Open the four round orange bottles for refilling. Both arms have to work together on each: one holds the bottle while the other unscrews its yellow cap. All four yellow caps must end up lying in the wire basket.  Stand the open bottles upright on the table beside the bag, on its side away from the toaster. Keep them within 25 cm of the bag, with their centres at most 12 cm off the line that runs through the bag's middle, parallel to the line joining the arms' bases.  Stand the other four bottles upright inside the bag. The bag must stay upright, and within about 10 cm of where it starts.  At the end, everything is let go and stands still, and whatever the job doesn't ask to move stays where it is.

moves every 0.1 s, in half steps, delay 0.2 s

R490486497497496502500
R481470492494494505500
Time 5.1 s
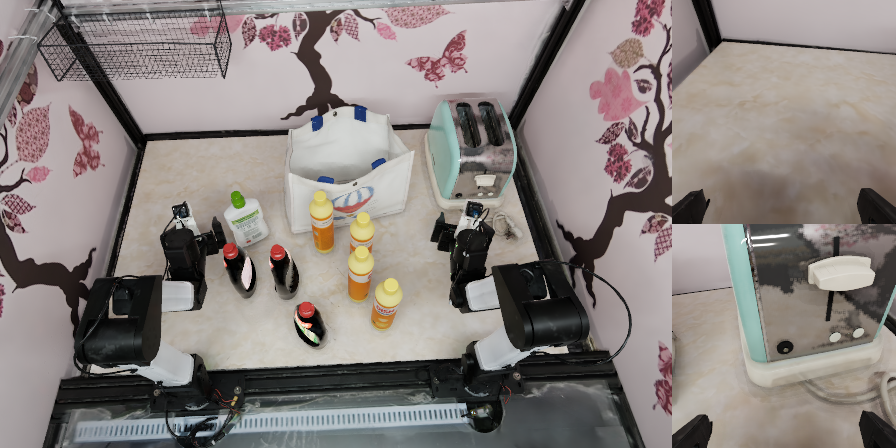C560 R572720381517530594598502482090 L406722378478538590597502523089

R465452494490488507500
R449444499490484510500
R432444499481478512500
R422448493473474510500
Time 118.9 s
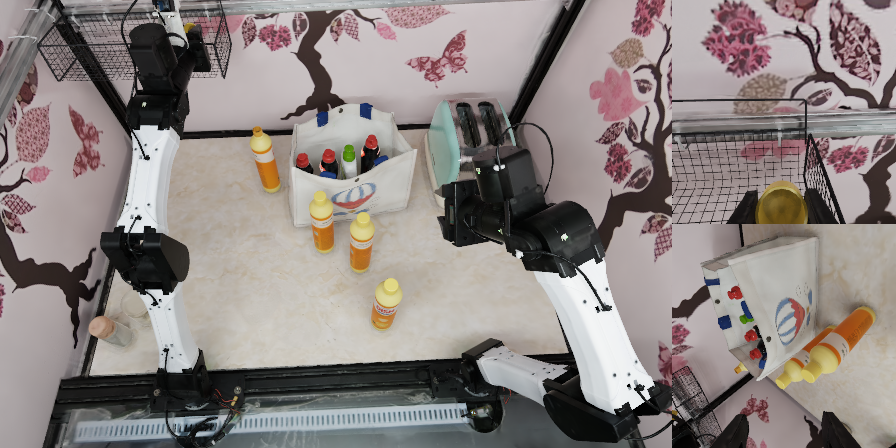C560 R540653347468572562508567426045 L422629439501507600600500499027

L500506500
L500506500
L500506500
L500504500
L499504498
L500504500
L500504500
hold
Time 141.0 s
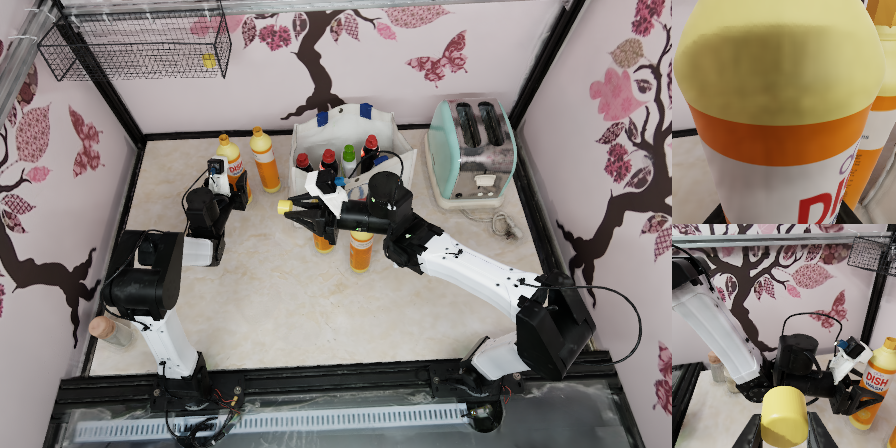C560 R472660351402504517517499599027 L428708412513514598599501487046

L463522548506482498490
R497504500 L472534526503486498490
R497504500 L477538512503490498490
R497504500 L482566496492492499490
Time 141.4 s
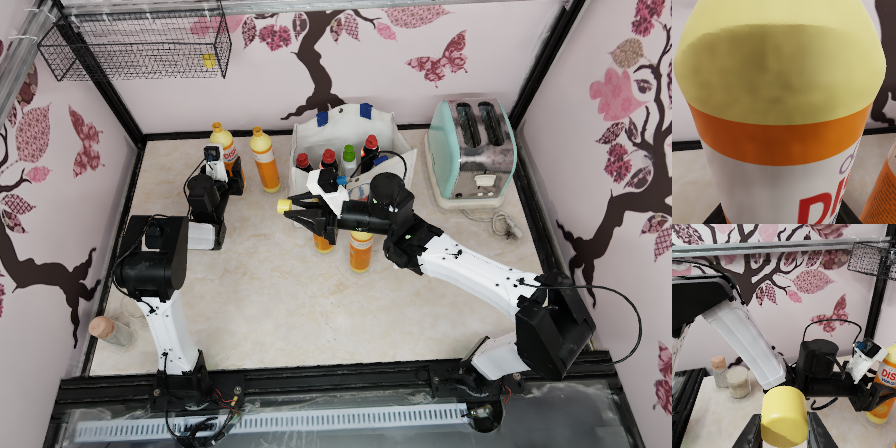C560 R472659350401502516516501599027 L424711421505513599600501495046

R500504500 L485588486480494500490
R500504500 L486584485477494500490
L485582484477496500490
L487582482477496500490
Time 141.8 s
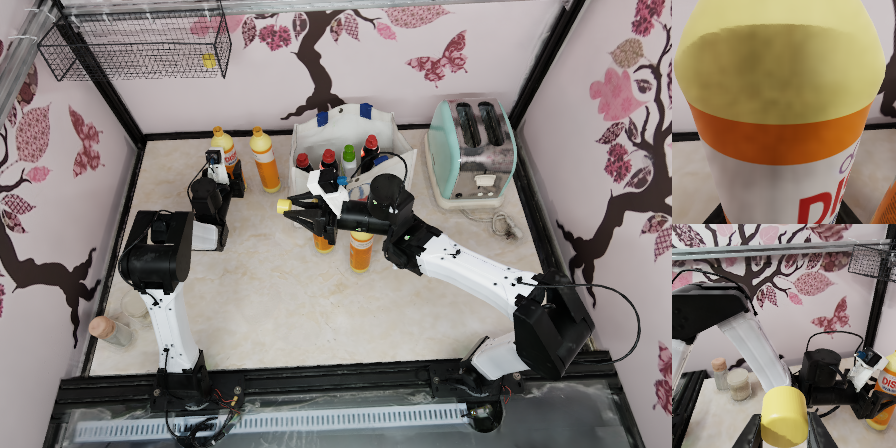C560 R471659350401501516516501599027 L423714421504512599600501496046

L487582482477496500490
L487582482476496501490
L487582482476496501490
L487544492487496500530
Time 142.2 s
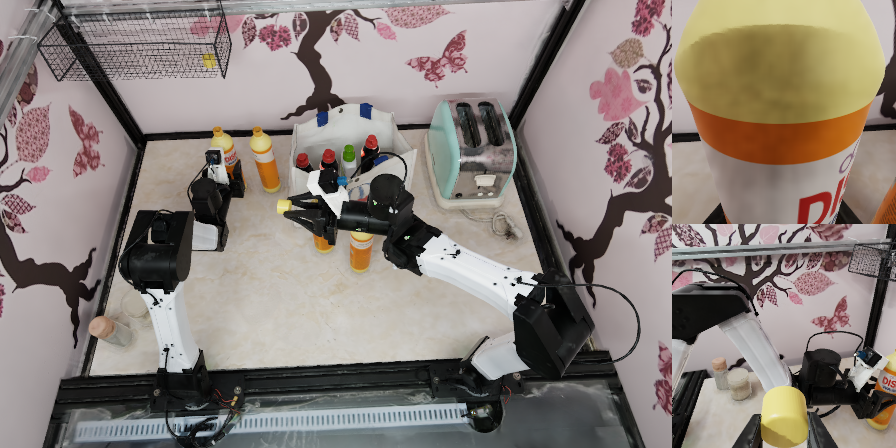C560 R471659350401501516516501599027 L423714421504512599600500496046

L488506501500496500530
L490506500498496501526
L496498501
L500502487493500500500
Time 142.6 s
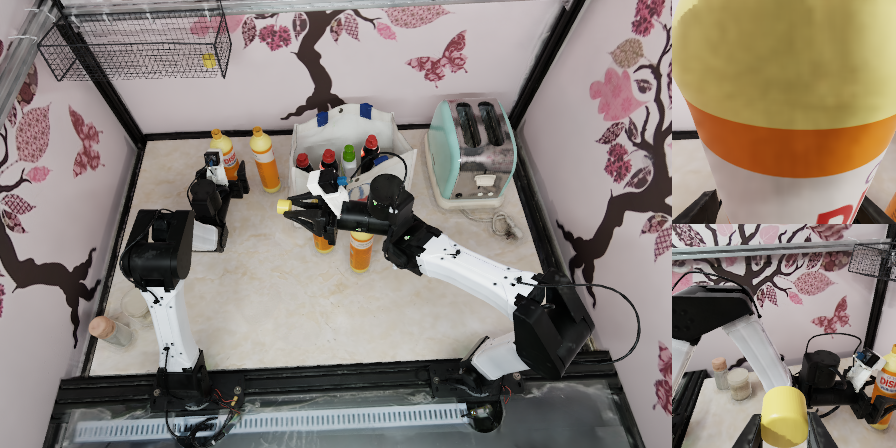C560 R471660350401501516516501599027 L421714422502510599600500498075

L501502474490500500500
L501496449484500502500
L500486427480500500500
L501478419478500501500
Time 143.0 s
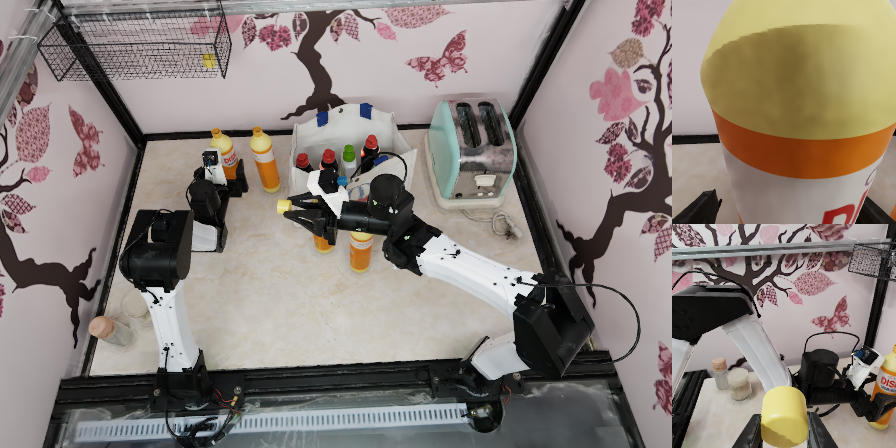C560 R471660350401501516516501599027 L421714420502511599600500498075

L501482419476500501500
L501506442476500501500
L502530463476500501500
L503544478478500501500
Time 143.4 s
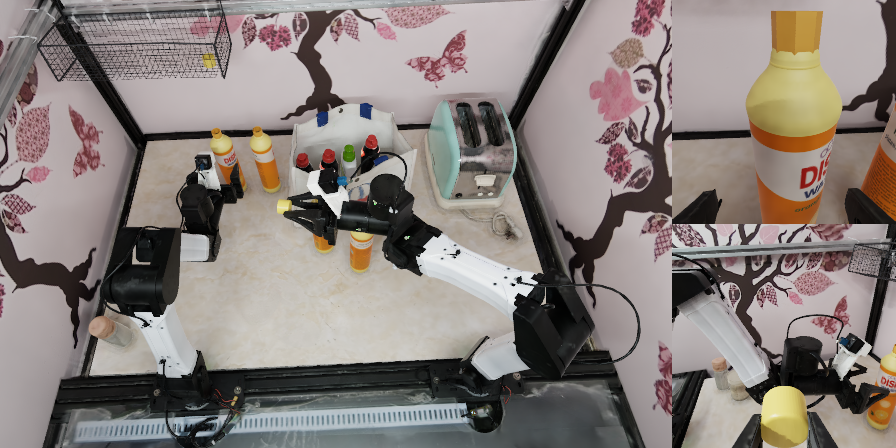C560 R471660350401501516516501599027 L421704410502512599600500498075

L503548480478500501500
L503542480483502500500
L504538482483502500500
L504532485486502501500
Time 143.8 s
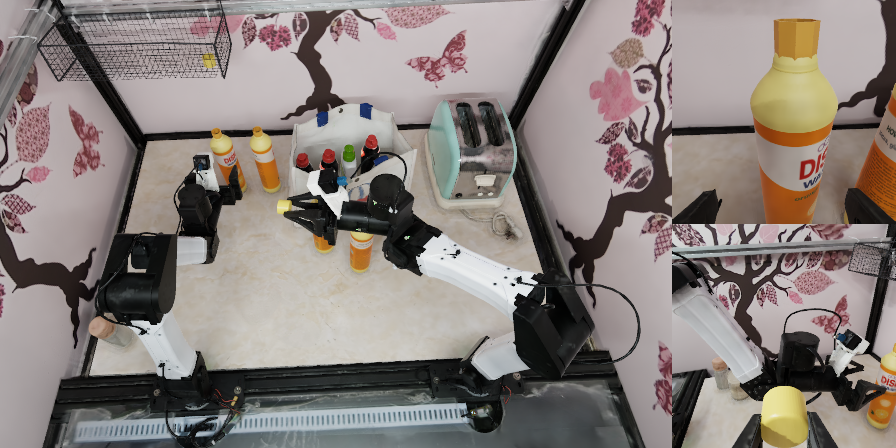C560 R471660350401501516516501599027 L421706409501516599600500499075

L503516490491502502500
L504502495
L503494498
L503492500
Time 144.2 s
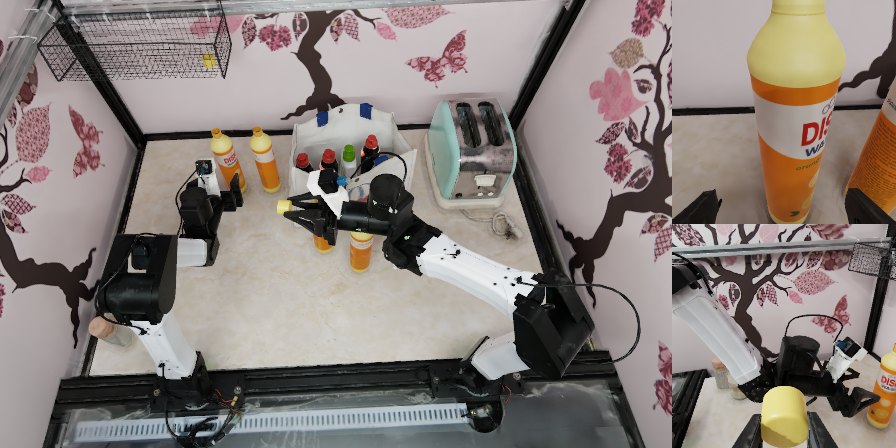C560 R471660350401501516516501599027 L421711407501523597600500499075

L503494500
hold
hold
L512462479504504489500
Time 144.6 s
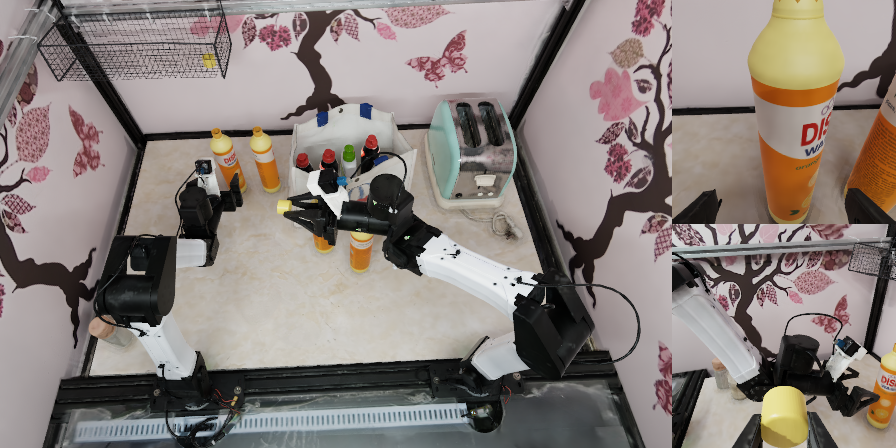C560 R471660350401501516516501599027 L421710407501522597600500499075

L519428458508510481500
L541402424506522455500
L560396407505532434500
L576422388491542414500
L581446381478548404500
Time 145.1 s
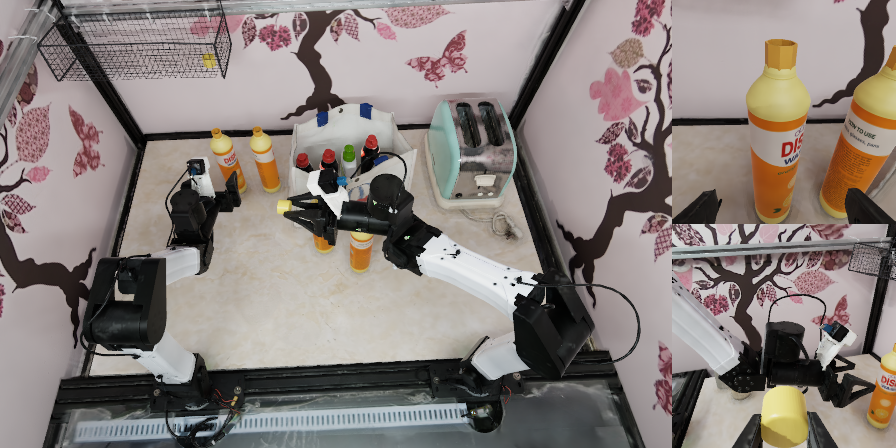C560 R471660350401501516516501599027 L425694397512514598599487490075

L582456380462554401475
L584456379454556399475
L584454379445558401486
L584458379436560403500
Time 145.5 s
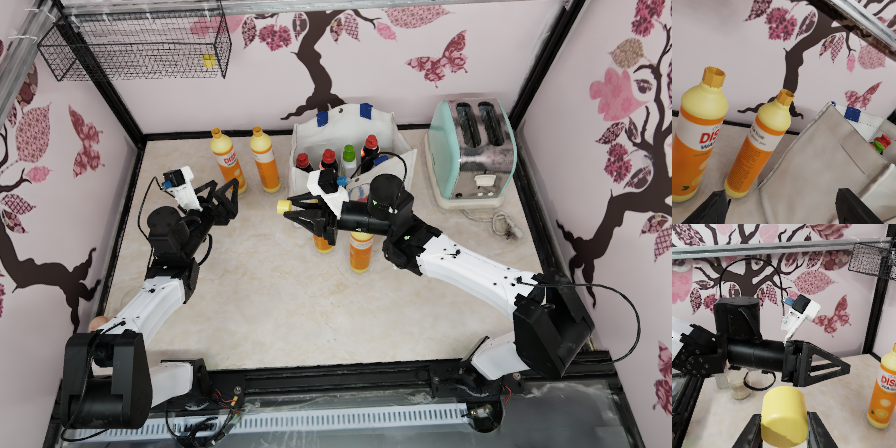C560 R471660350401501516516501599027 L437678377540506591578446469051

L582462383427560410500
L577460387421560415500
L571456401422554426500
L565444413429550436500
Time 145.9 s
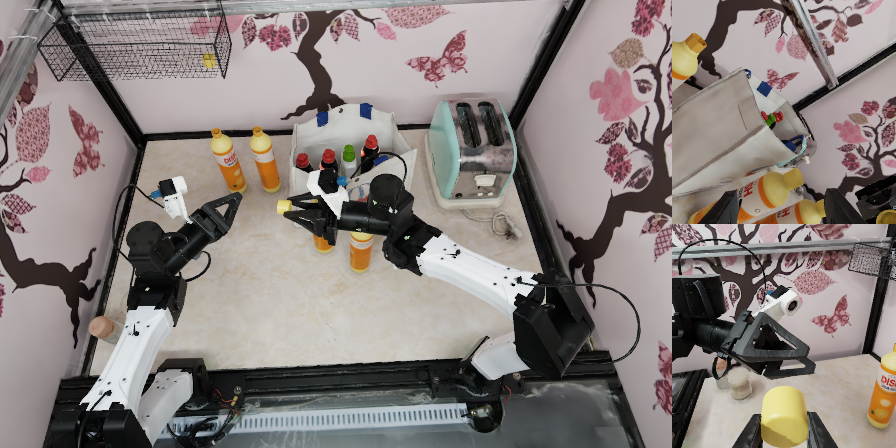C560 R471660350401501516516501599027 L448669358567503574537412470050

L557452439443540451500
L550464457452534463500
L547476482465524477500
L544480499475516484500
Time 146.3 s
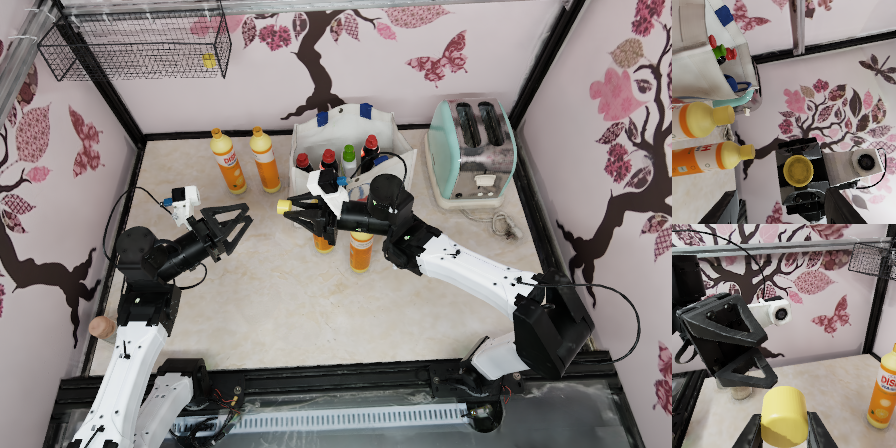C560 R471660350401501516516501599027 L457661347582501558507401490050

L532484506484508489500
L514488509491502494500
L501486514496496495500
L498482511
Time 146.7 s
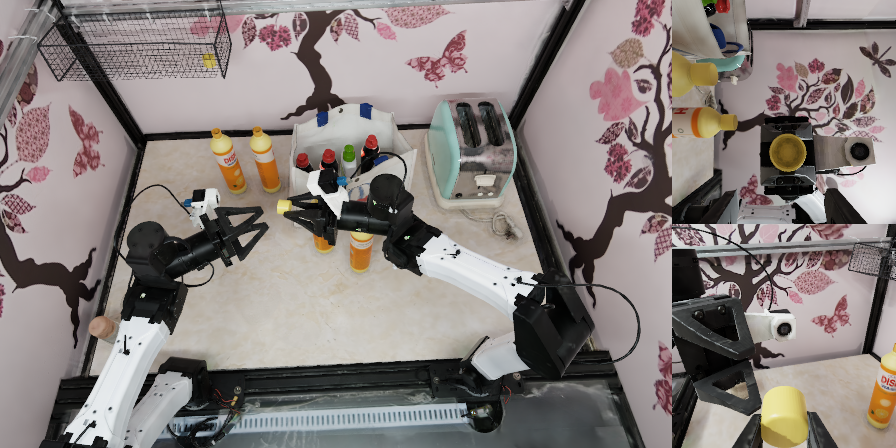C560 R471660350401501516516501599027 L463661345586502550501400501050

L498482511
L498482511
L499484508
L500488507
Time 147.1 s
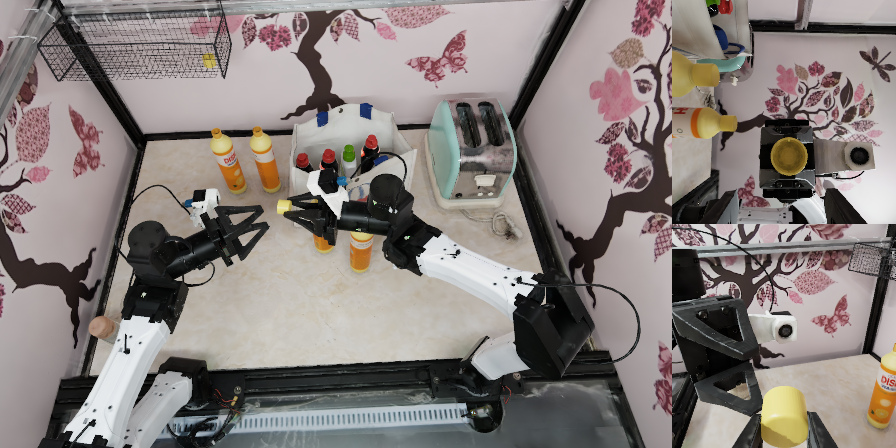C560 R471660350401501516516501599027 L463660345586501551500400502050

L500494503
hold
hold
hold
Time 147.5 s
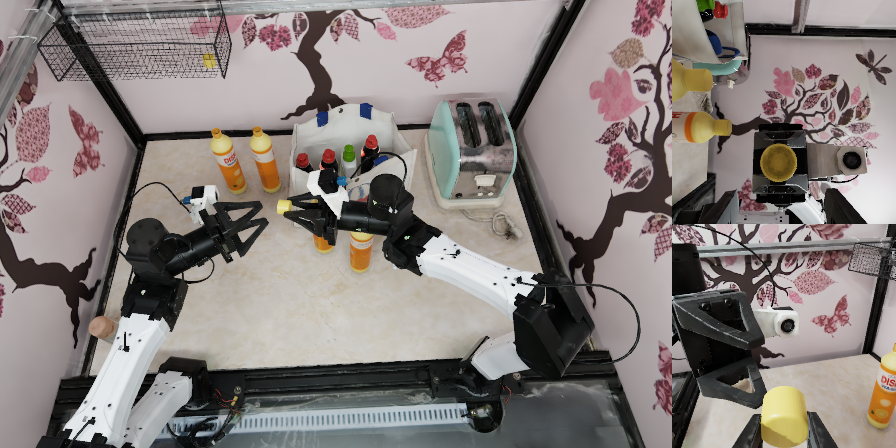C560 R471660350401501516516501599027 L463659346585500552500400501050

hold
L516504508
L532506516
L540506523
L535502526
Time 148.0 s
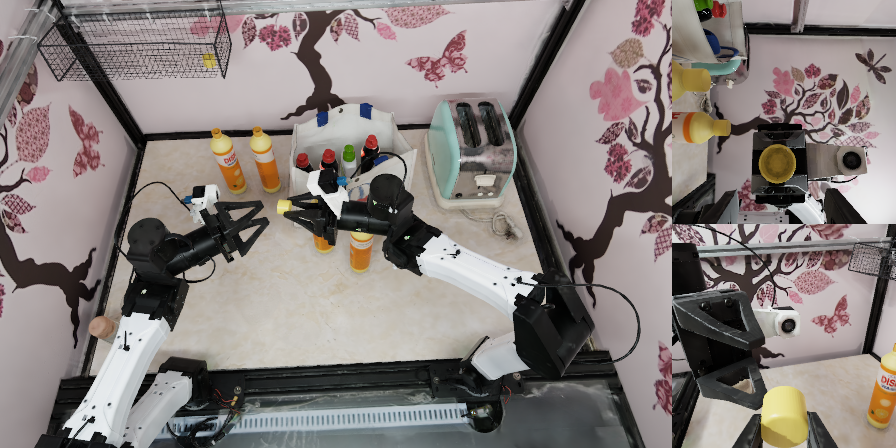C560 R471660350401501516516501599027 L465659347586501551500400501050

L525496526503494500500
L520492523504494499500
L510494517503496500492
L503496510503496500492
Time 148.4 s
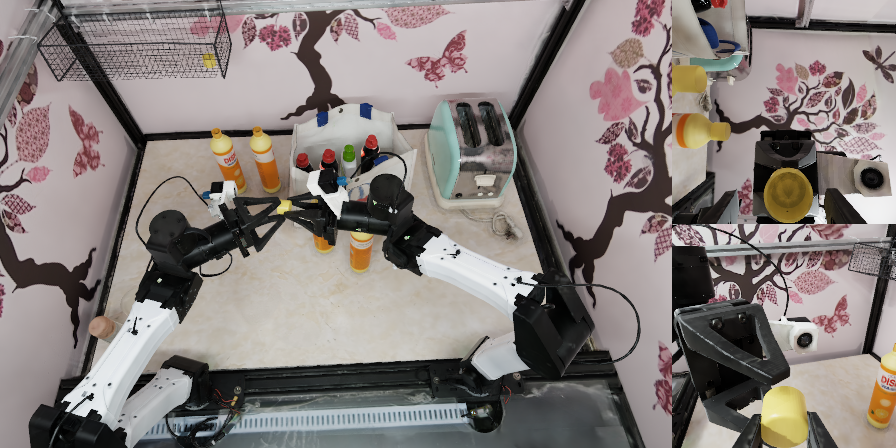C560 R471660350401501516516501599027 L471660350586501550500400503050

L499496506
hold
hold
hold
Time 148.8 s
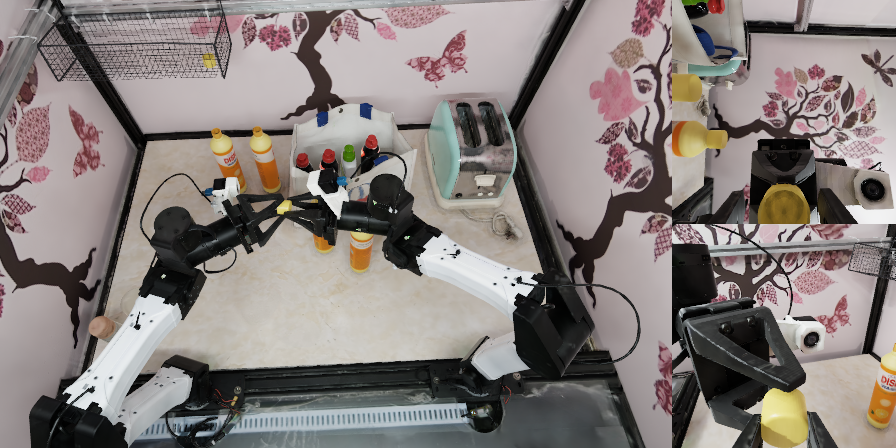C560 R471660350401501516516501599027 L472660351586501552500400502043

L499498498503500500492
L499500498503500500492
hold
hold
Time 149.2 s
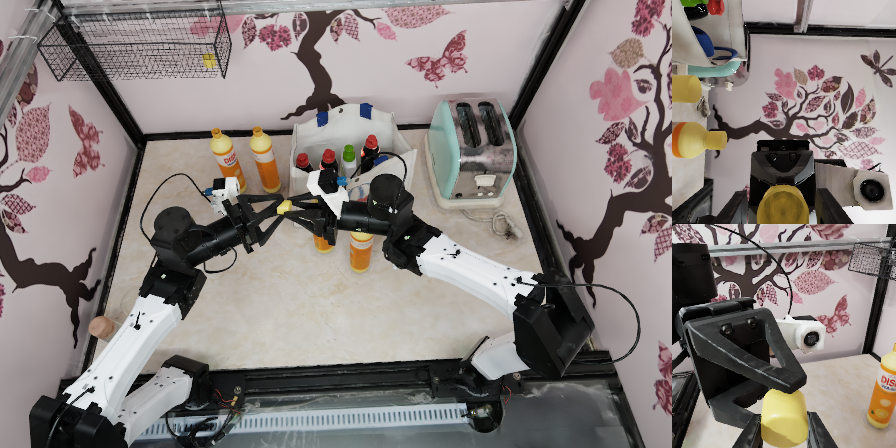C560 R471660350401501516516501599027 L472659351586501552500400502035

hold
hold
L502504499500500500465
L500504497500500500465
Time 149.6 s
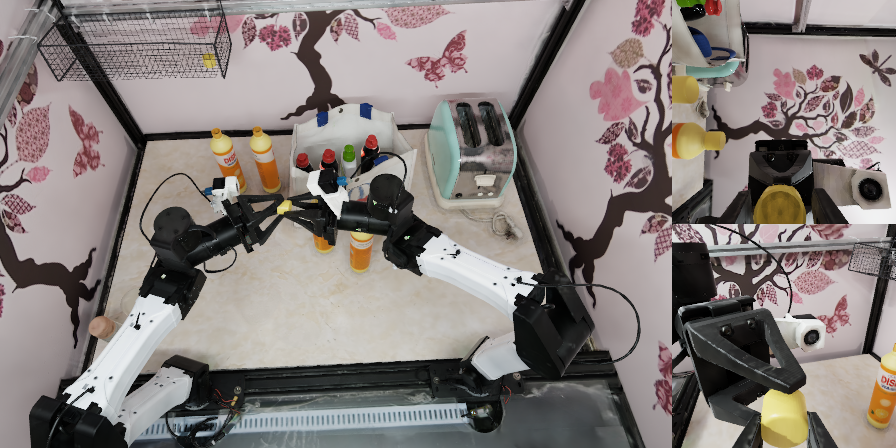C560 R471660350401501516516501599027 L472659351586500552500400501035

L499502498500500500474
L500502500500500500474
L502502499500500500474
R500502500500500500520
R500502500500500500520
R500502500499500498518
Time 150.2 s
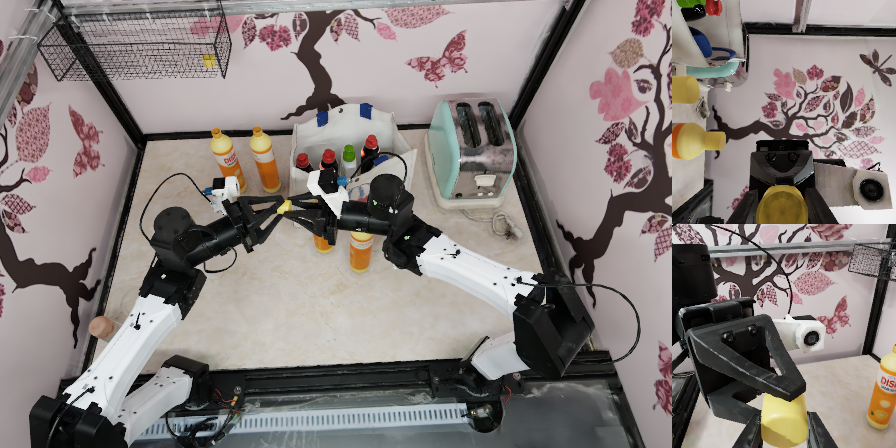C560 R471660350401501516516501599028 L471659351585501552500400501027

L499504498
L498506501
L498506501
R517490492 L481504504
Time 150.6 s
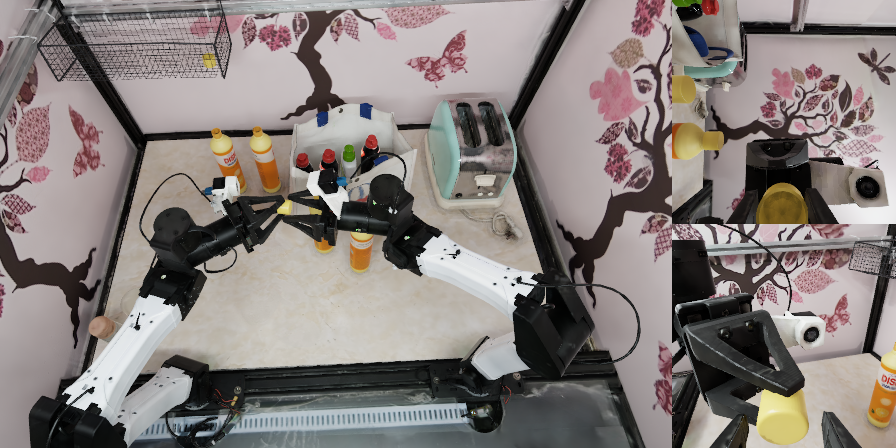C560 R471660350401502516516501599046 L472659351586500552500400500027

R535482483 L463504511500498503490
R558482481487506500500 L439490529511490512490
R576480481476510498500 L429478541523484518490
R582484489456522495500 L421454567541470534490
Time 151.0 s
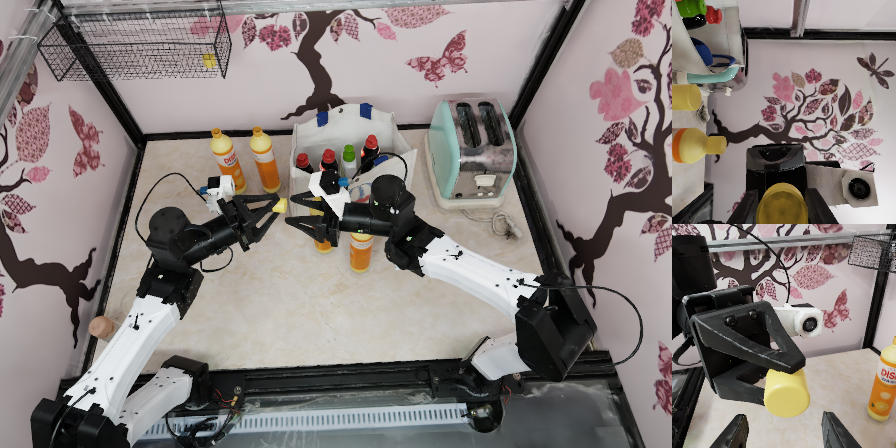C560 R475661350402504517517503598046 L466659354583500556501400499027

R580498497441530492500 L416432591553460547490
R586508501421540492500 L411424607559452561490
R589512505410550490500 L402428616557444569490
R596506505402560496500 L399436622552438576490
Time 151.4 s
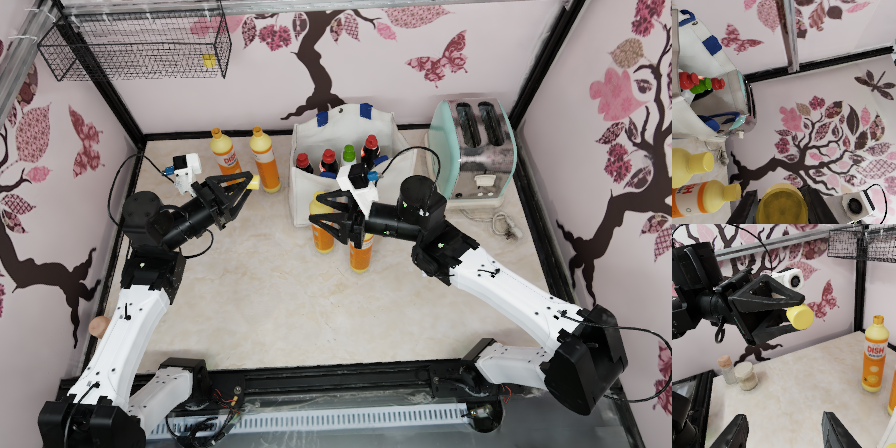C560 R488657348404510527529523593046 L453649366572499570521405476027

R600494502401566502500 L396438624547436582490
R606492500400574508500 L391440625541434587490
R608498501401578512500 L387438626534432592490
R607502499402582516500 L386442621525430594490
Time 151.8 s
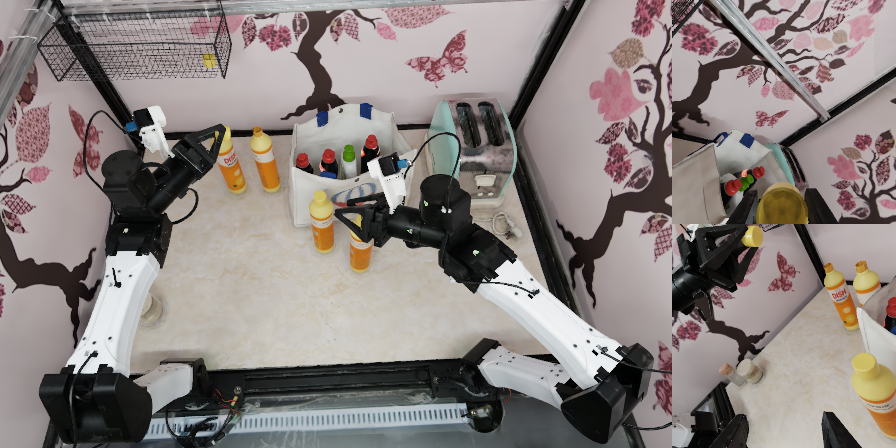C560 R501656348415528545553559562046 L440637385548498588562430464027

R608506496404584520500 L386444621518430594490
R608504494410588523500 L392454612509434588490
R608500491415590527500 L398462607501440582490
R606502490419592529500 L416480598493452563490
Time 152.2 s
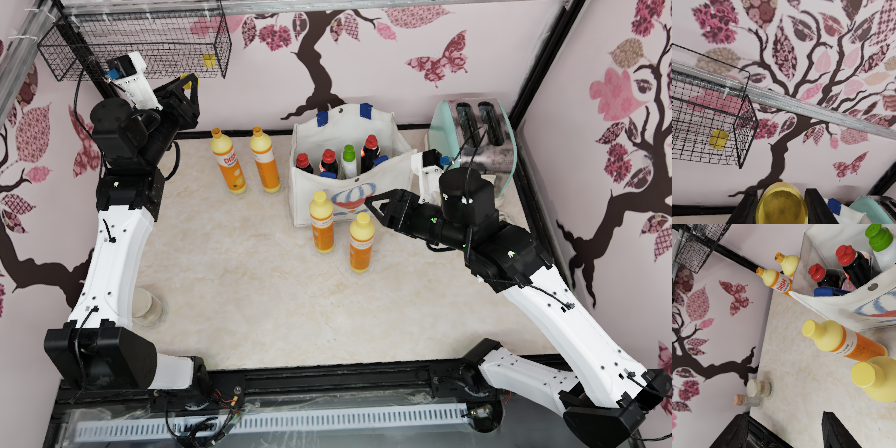C560 R515654349433547558560579506046 L425624404518496598593470481027

R604504492423594531500 L433492593491462547490
R594508489432588529500 L453510578487476530490
R586508488440582527500 L467520565488486517490
R572506486452570523500 L477524552488492507490
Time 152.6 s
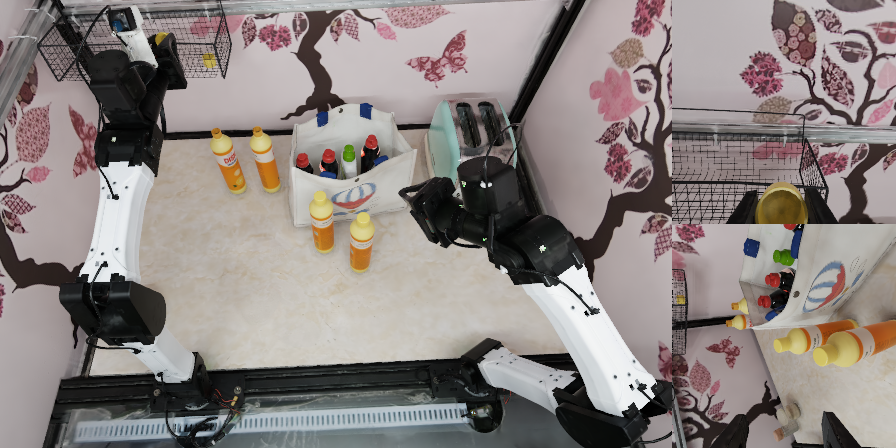C560 R530653349452561563539579453046 L416617419500496600600497500027

R560502487462560519500 L481520547491494502490
R540502487474542512500 L484518545493496500490
R527500490485526506500 L485518544493496500490
R517500492492514503500 L487522545493498500490
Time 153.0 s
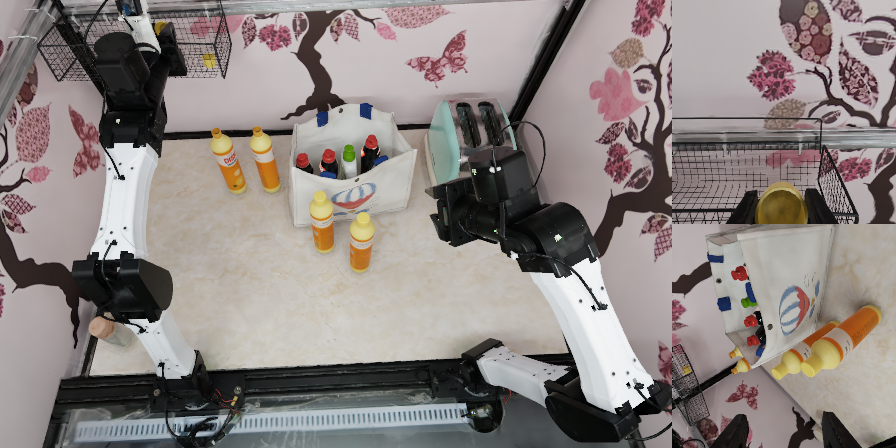C560 R538653348465571562514569429046 L415618426497498600600500503027

R514494495498510501500 L485524544492498499490
R510490497501506502500 L485530544492498499490
R509490498 L487534542492498499490
R507490500 L487548540486498498490
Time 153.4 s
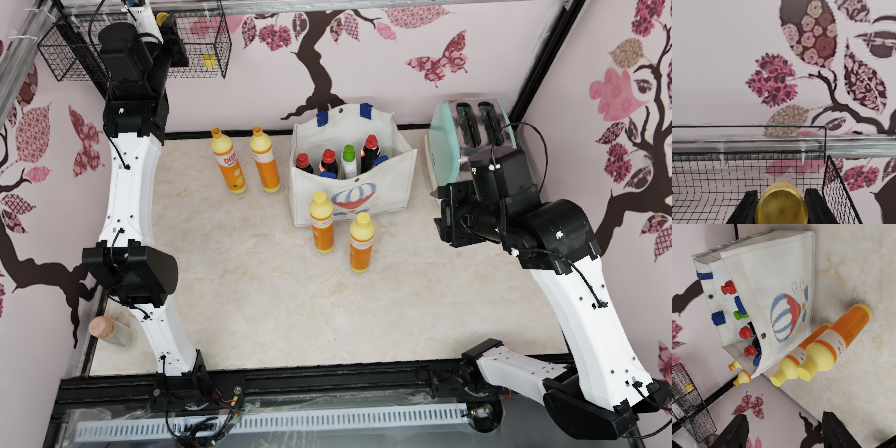C560 R539654347467573560510566426046 L414618432497497600600501503027

R504492499 L486560538483498498490
R504494499 L486566528480498497490
R502498499 L487568520480498497490
L488554514483498498490
